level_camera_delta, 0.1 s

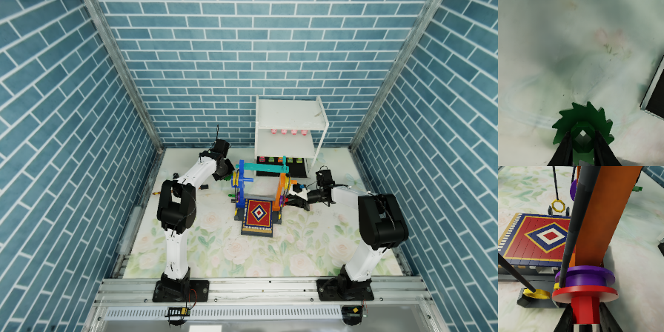R 177 809 461, -88 46 10, 7 -9 99, 24. L -106 804 604, 14 91 40, 85 -32 42, 21. Camera 892, 0 78 63, 100 0 0

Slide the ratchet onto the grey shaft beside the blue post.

R500500500500500500476 L500499475495491472479
